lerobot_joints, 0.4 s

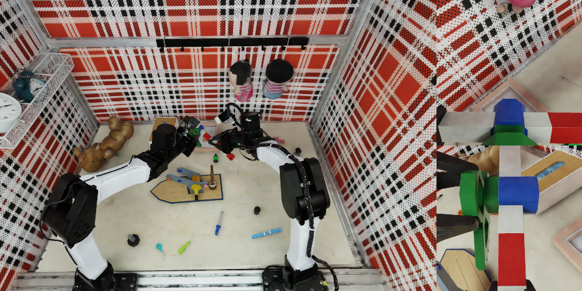R joints 16 112 81 -3 -48 -6, 464 -45 192, 34 86 -38, 82 -47 -32, 16. L joints -31 102 69 15 -2 21, 473 26 228, 83 -46 -31, -55 -76 -35, 35. Camera -133 -64 879, 64 0 -77, -1 -100 -1
{"right_j1.pos": 16.3, "right_j2.pos": 112.0, "right_j3.pos": 80.7, "right_j4.pos": -3.0, "right_j5.pos": -47.7, "right_j6.pos": -6.2, "right_grip.pos": 17, "left_j1.pos": -31.0, "left_j2.pos": 102.1, "left_j3.pos": 69.1, "left_j4.pos": 15.1, "left_j5.pos": -2.5, "left_j6.pos": 21.0, "left_grip.pos": 38}

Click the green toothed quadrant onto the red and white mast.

{"right_j1.pos": 16.3, "right_j2.pos": 112.0, "right_j3.pos": 80.7, "right_j4.pos": -3.0, "right_j5.pos": -47.7, "right_j6.pos": -6.2, "right_grip.pos": 0, "left_j1.pos": -30.8, "left_j2.pos": 103.1, "left_j3.pos": 69.7, "left_j4.pos": 15.6, "left_j5.pos": -2.0, "left_j6.pos": 21.8, "left_grip.pos": 0}
